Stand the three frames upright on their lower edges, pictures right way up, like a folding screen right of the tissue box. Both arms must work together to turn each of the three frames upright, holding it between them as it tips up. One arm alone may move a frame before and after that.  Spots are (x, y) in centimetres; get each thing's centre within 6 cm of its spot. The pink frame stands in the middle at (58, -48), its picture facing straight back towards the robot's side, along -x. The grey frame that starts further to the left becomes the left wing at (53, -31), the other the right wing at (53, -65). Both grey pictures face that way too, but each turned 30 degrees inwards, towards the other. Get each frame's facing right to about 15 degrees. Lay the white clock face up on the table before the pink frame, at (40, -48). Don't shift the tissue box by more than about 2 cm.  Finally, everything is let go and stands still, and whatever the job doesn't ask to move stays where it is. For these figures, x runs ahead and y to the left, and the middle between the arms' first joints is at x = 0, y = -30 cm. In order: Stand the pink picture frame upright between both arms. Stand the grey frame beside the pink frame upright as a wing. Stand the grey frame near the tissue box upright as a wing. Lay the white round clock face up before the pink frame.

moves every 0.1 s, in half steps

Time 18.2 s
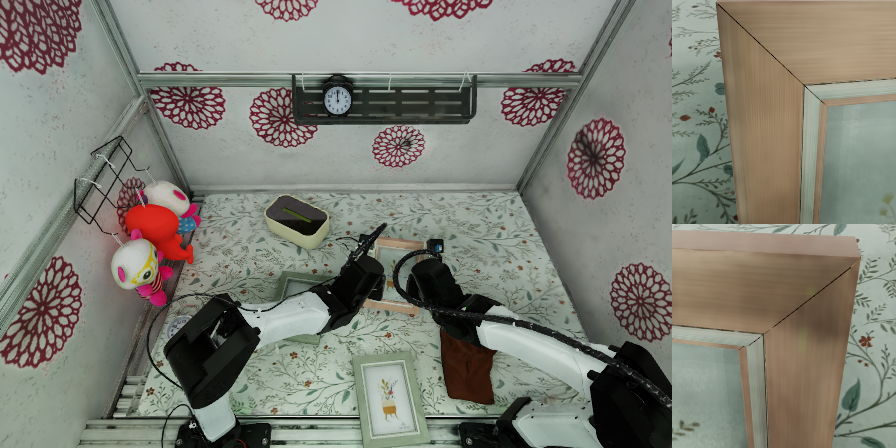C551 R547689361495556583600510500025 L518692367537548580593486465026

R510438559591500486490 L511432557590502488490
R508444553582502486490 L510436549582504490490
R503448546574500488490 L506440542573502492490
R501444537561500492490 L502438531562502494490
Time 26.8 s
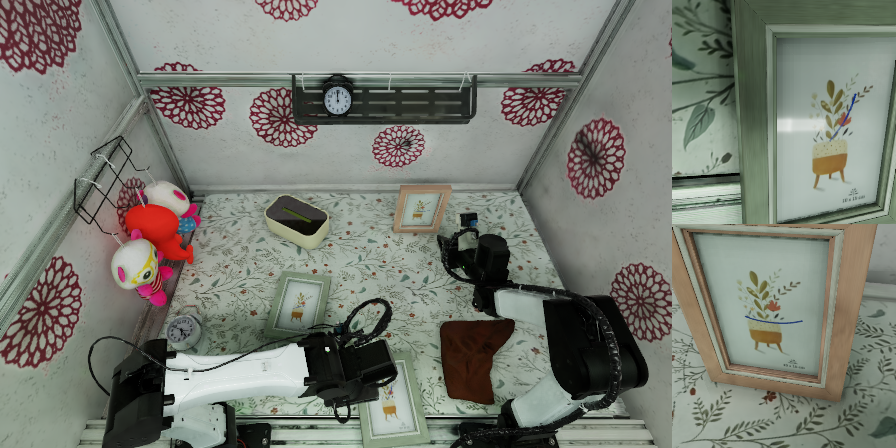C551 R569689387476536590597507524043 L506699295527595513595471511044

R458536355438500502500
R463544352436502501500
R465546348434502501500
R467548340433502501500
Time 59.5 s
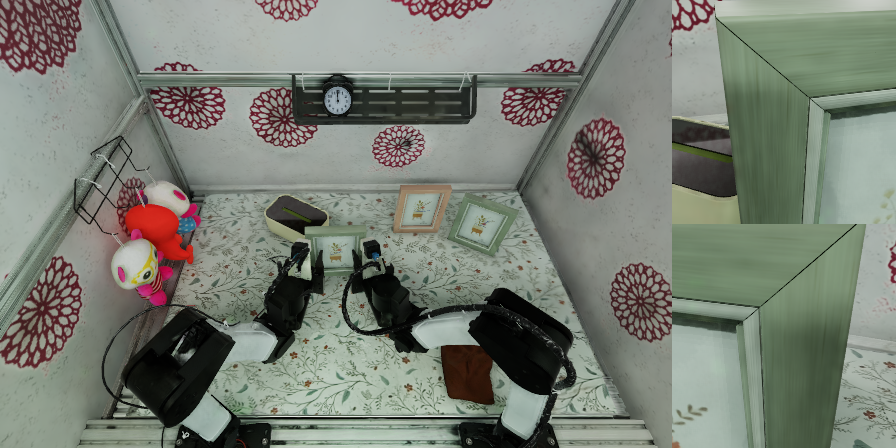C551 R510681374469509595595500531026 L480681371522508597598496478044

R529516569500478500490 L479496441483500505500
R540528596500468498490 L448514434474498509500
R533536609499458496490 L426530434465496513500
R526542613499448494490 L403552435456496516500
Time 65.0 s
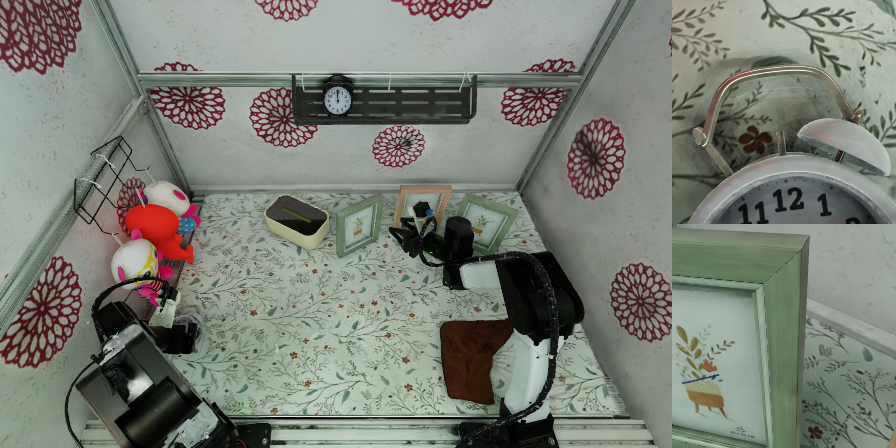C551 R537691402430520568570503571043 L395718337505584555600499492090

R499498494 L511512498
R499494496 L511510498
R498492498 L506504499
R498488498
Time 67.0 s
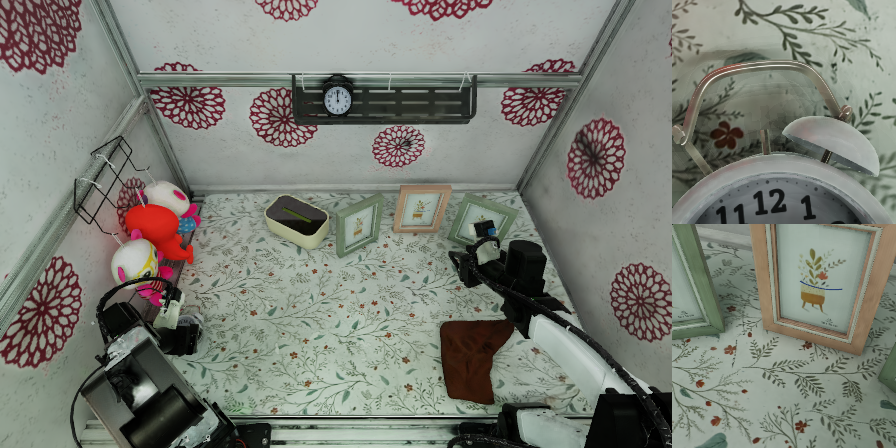C551 R573677367467545583594505534043 L399717336507584554600497492077

R624550370439554488500 L552430496502502502490
R612548378443550489500 L584440509500508502490
R600536390447544489500 L607456517498510502490
R574522417459530492500 L618474524498512500490
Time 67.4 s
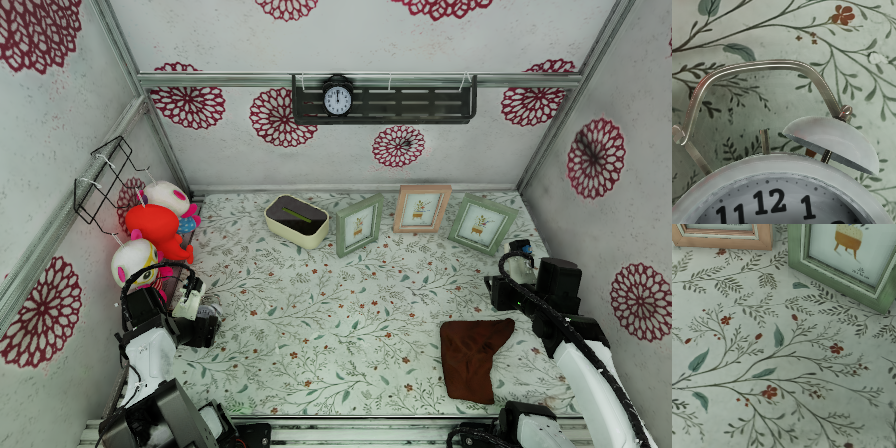C551 R590681350491564576600505508043 L416708339512583555598498481077

R553512439469522492500 L614488523498508500490
R528512463479512494500 L607494526498504502490
R514508480487506495500 L603490533502502502490
R509500494493504496500 L605484546507500506490
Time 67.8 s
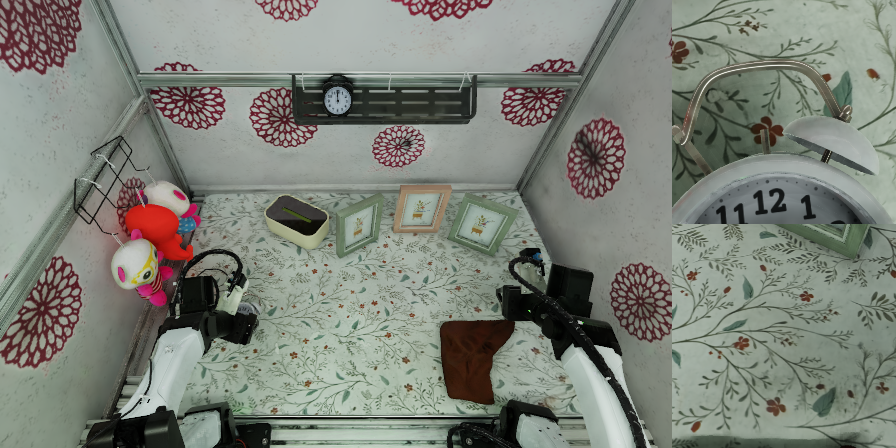C551 R594683343496572569600505501043 L439710340521586547594495467077

R510494500 L607482556511500504490
R507490504 L614478564513500505490
R509488506 L617466577518500502490
R507490507 L623452590525502499490
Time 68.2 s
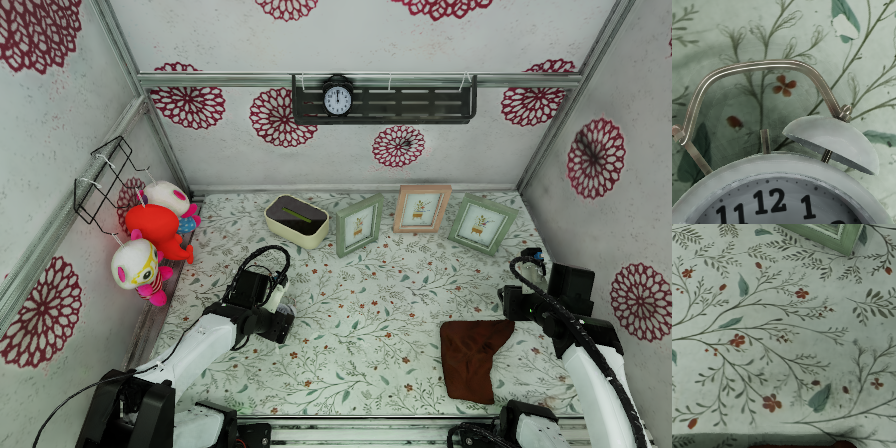C551 R595682343497572569600504500043 L460713342524589540590495457077

R505496505 L630448596525502497490
L635452590525504497490
L640454585524508495490
L643456582522510494490
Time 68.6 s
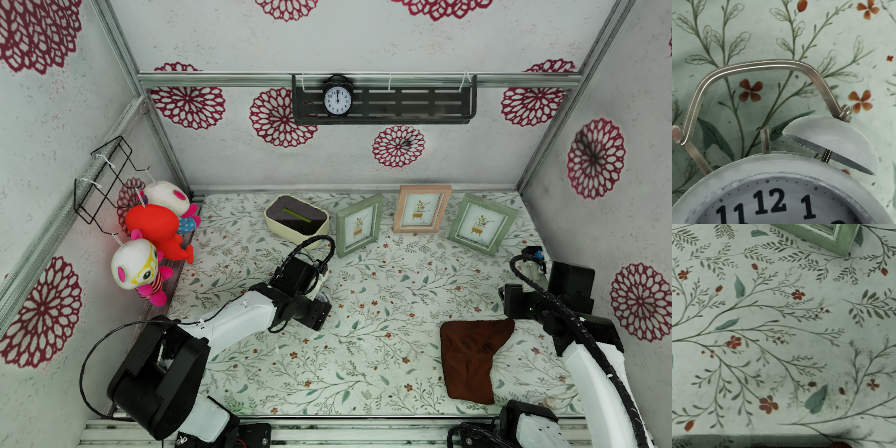C551 R595682344498573569600503500043 L483713350528588539585496448077

L645458580520510494490
L649458579520510494490
L650460575520512494490
L649462571518514493490
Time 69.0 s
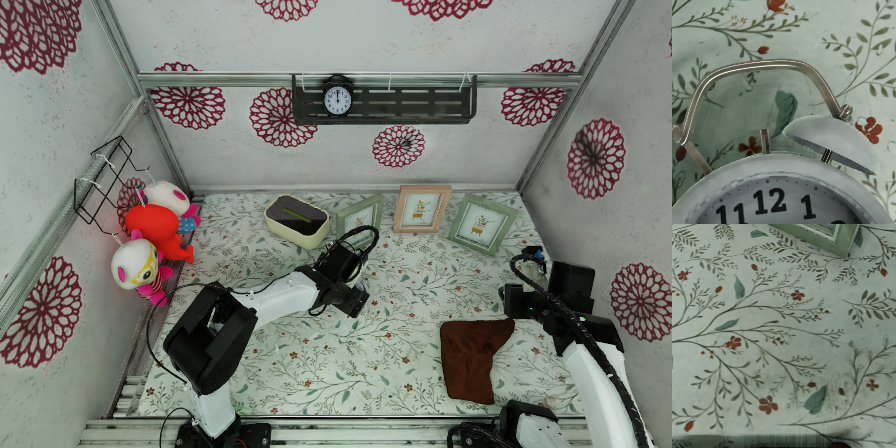C551 R595682344498573569600503500043 L507712358533586538579496439077

L646464566515514495490
L643468561513514496490
L642470555511516498490
L635472550511516498490
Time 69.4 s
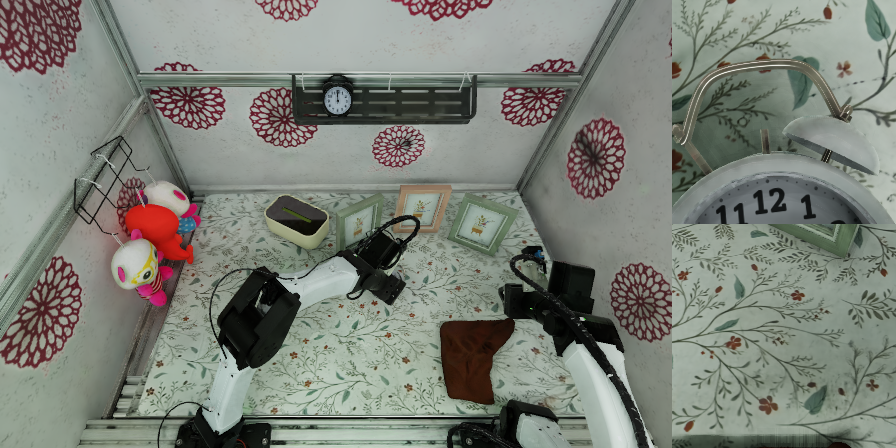C551 R595682344498573569600503500043 L531711366539585536573496432077

L630476545510518500490
L611484539508516500490
L599492534508516502490
L567510524506512501490
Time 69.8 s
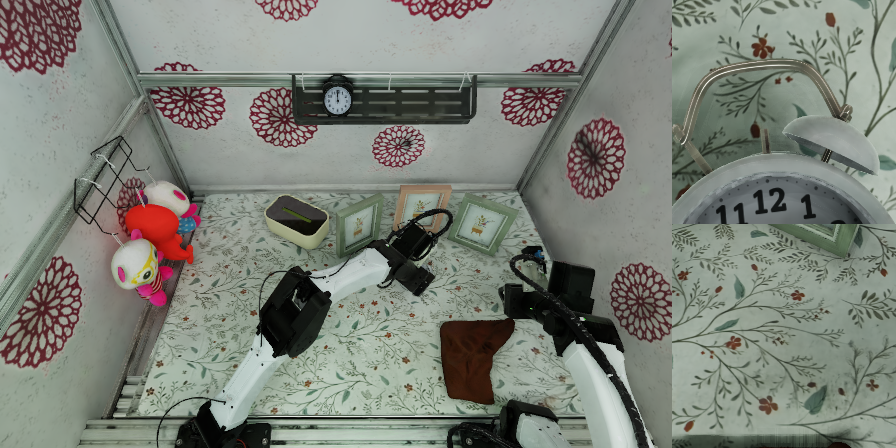C551 R595682344498573569600503500043 L550712372542584534567496426077

L545522517506508501490
L520528510506506501490
L516522513508504500490
L517508518511502496490
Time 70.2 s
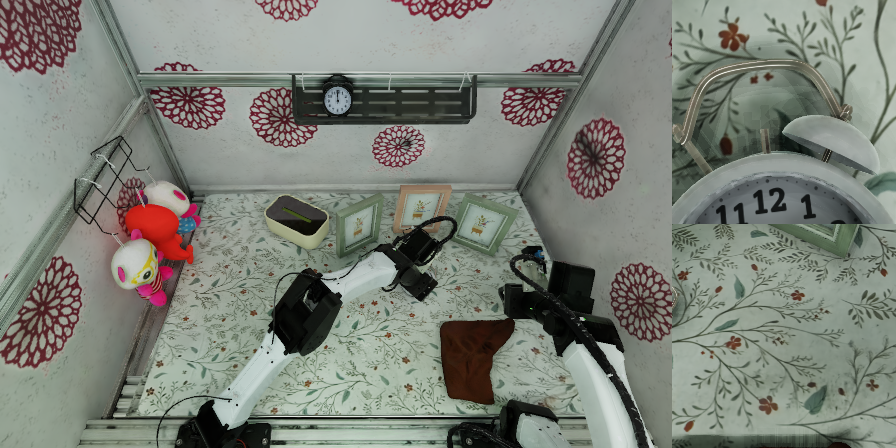C551 R595682344498573569600503500043 L552720371541586531566496425077

L517502518513502495490
L515500517511502494490
L513500515511502496490
L510498512509500498490
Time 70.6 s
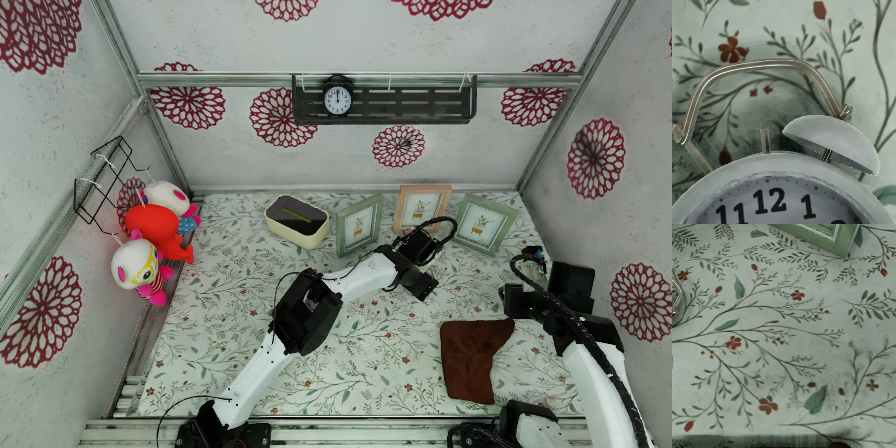C551 R595682344498573569600503500043 L553720372542585532565497424077

L510498512508500500490
L508498512508500500490
L510498512508500500490
L508498510508500500490
L506498509506500499490
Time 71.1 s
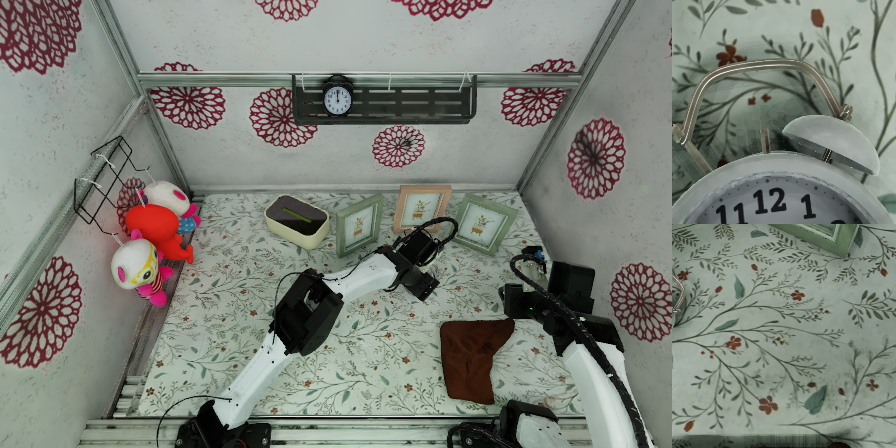C551 R595682344498573569600503500043 L554720372543584534565497424077

L505498507
L501498506
L499496504
L500498502
L500498502
L500496502
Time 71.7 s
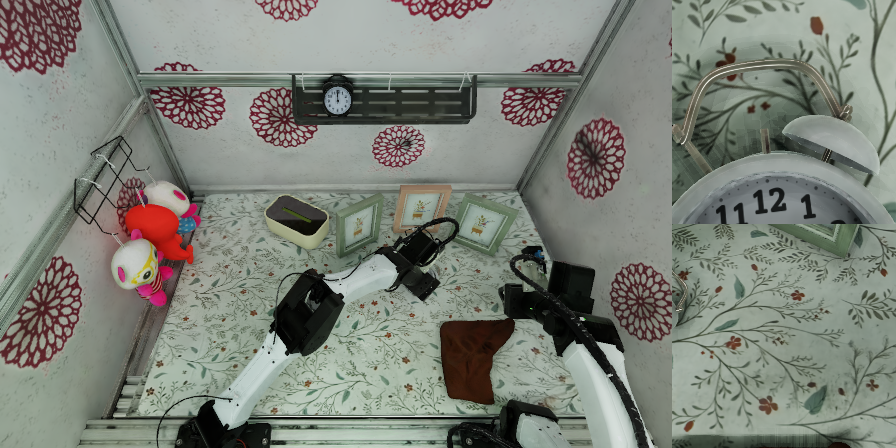C551 R595682344498573569600503500043 L554720373543583535565498424077

L498496502
hold
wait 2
L498498500500500500515
L498498502500500500515
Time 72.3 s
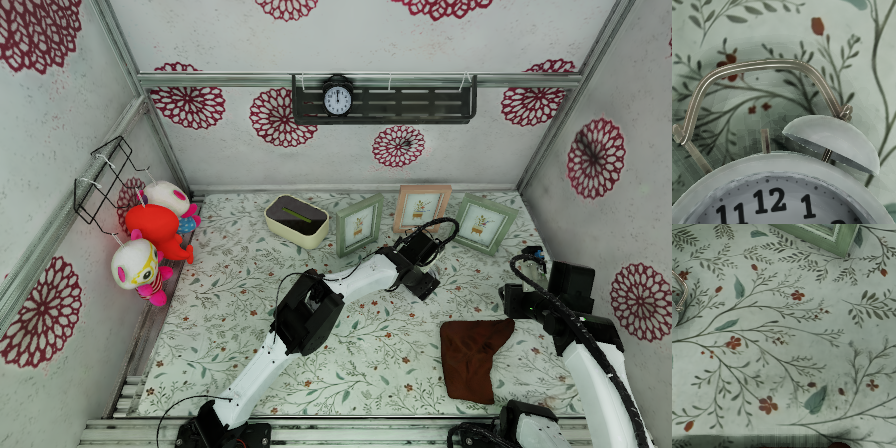C551 R595682344498573569600503500043 L554720373543583535565498424084

L498498502500500500514
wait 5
L499490496
L497484493
L494468491
L488452487
L476428479
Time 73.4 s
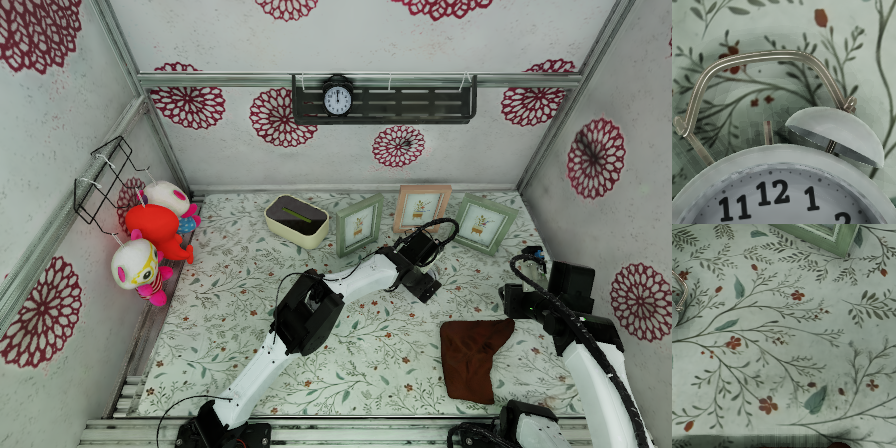C551 R595682344498573569600503500043 L553720373542584534565499424090

L465404472
L439390451
L420392433
L401406417
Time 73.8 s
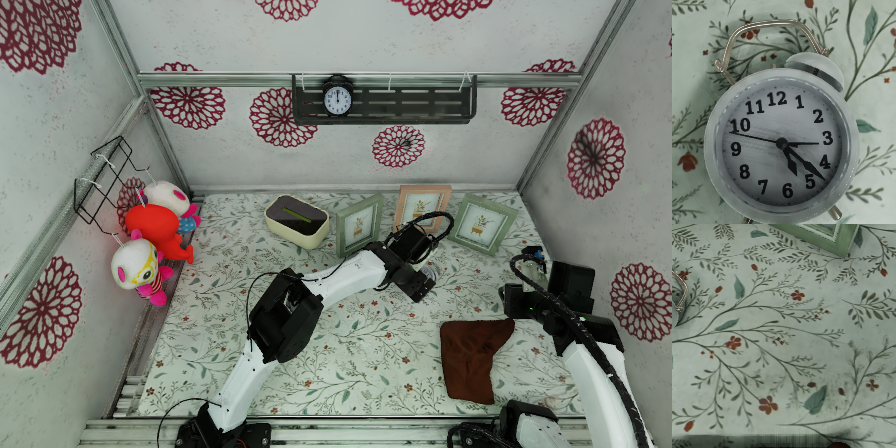C551 R595682344498573569600503500043 L543706365542584534565499424090

L399414416
L411430427
L425440438
L446456454
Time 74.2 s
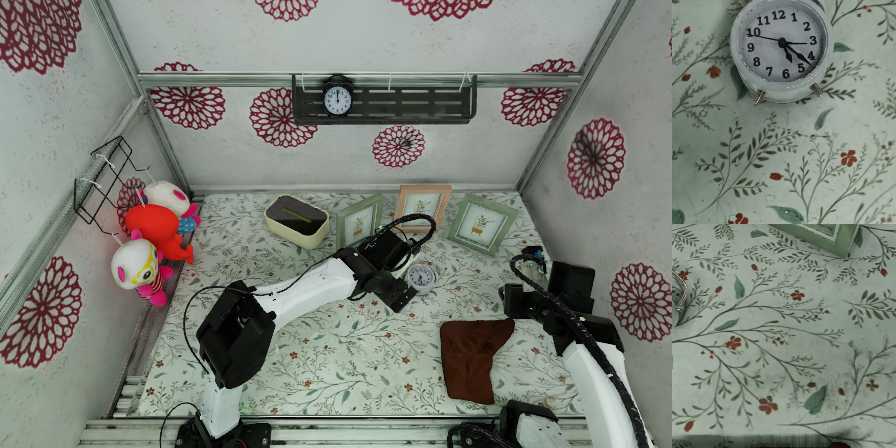C551 R595682344498573569600503500043 L530694353543583535565499424090

L457472463
L472486476
L481496484
L488500489
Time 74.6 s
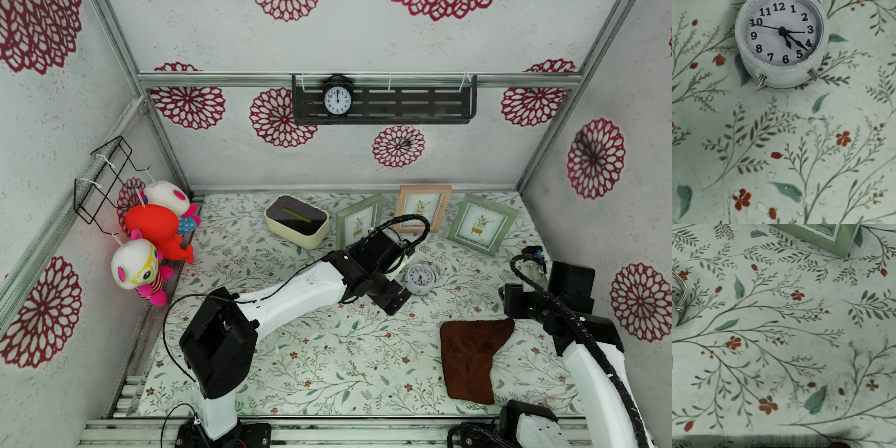C551 R595682344498573569600503500043 L527691351544582536565499424090

L488502489
L488502489
L488502489
L489498492
L493494494
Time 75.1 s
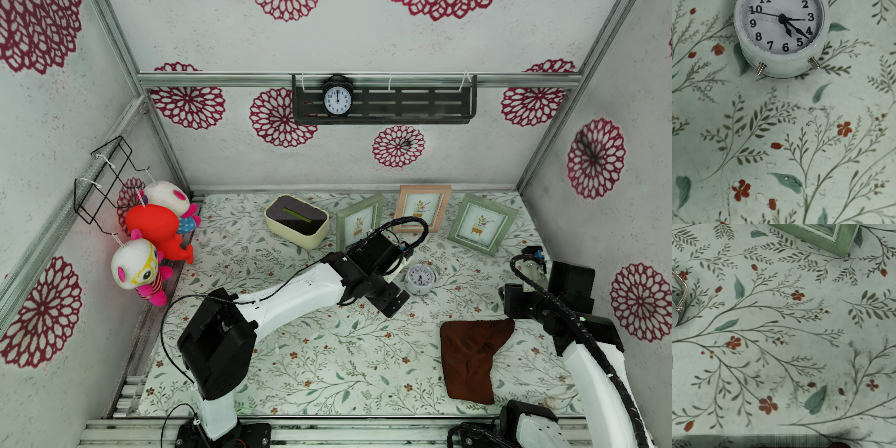C551 R595682344498573569600503500043 L526692350543583535565499424090

L496494497
hold
hold
hold
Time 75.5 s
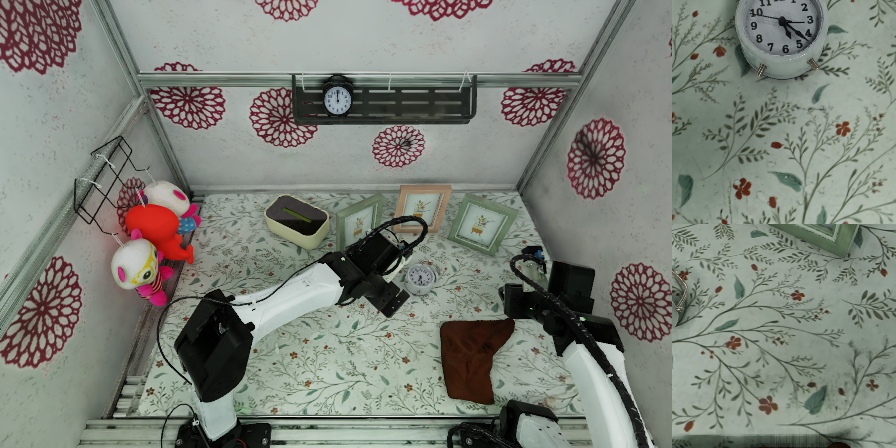C551 R595682344498573569600503500043 L525691350543583536565499424090

hold
hold
hold
hold
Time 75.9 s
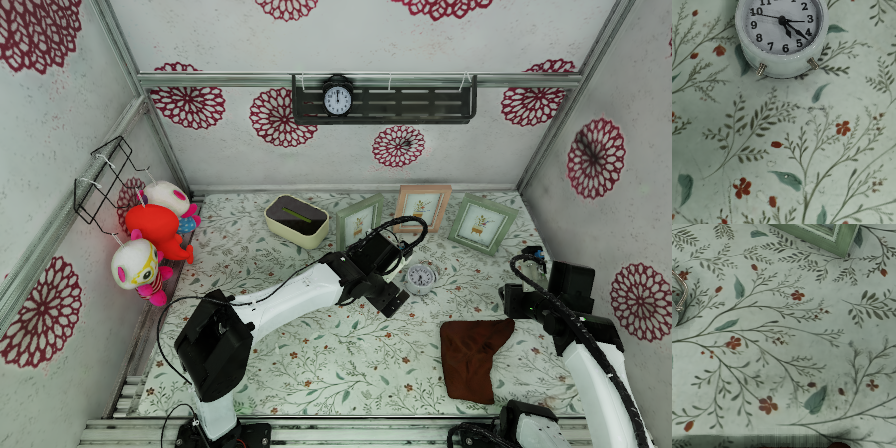C551 R595682344498573569600503500043 L525691350543583536565499424090

hold
hold
hold
hold
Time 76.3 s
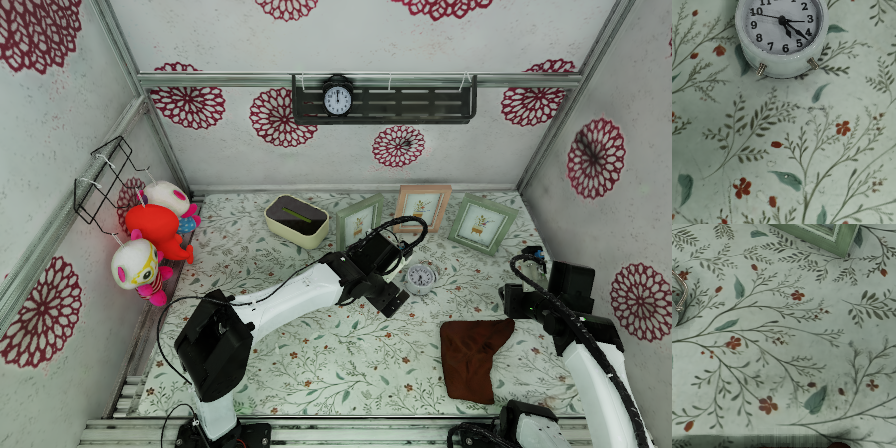C551 R595682344498573569600503500043 L525691350543583536565499424090

hold
hold
hold
hold
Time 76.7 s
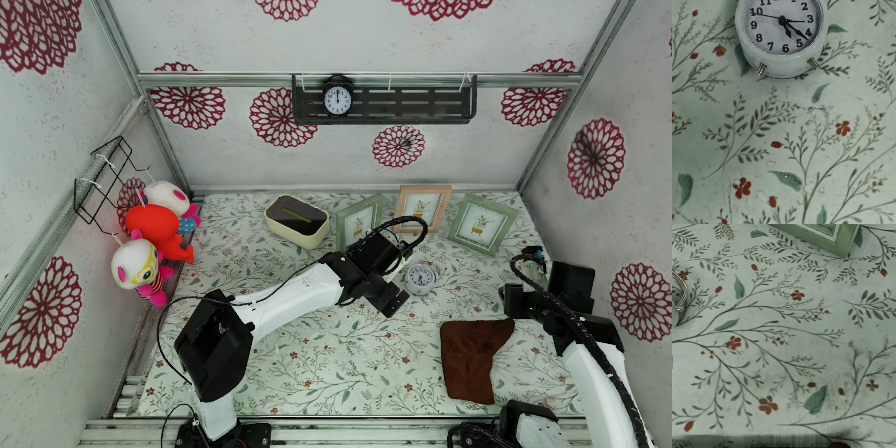C551 R595682344498573569600503500043 L525691350543583536565499424090

done
